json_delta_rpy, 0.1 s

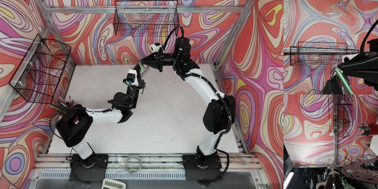R 368 5 406, -4 100 -2, -3 -2 -100, 2. L 350 33 383, 85 -20 48, -22 -98 -1, 2. Camera -184 -1 937, 56 2 -83, 1 -100 -2

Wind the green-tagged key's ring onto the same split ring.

{"right": {"position": {"x": -0.8, "y": 1.1, "z": -2.3}, "rotation": {"roll": 0.0, "pitch": -0.1, "yaw": 0.4}, "grip": 0.00}, "left": {"position": {"x": -2.3, "y": 2.0, "z": -2.4}, "rotation": {"roll": 0.5, "pitch": 1.0, "yaw": -1.6}, "grip": 0.00}}
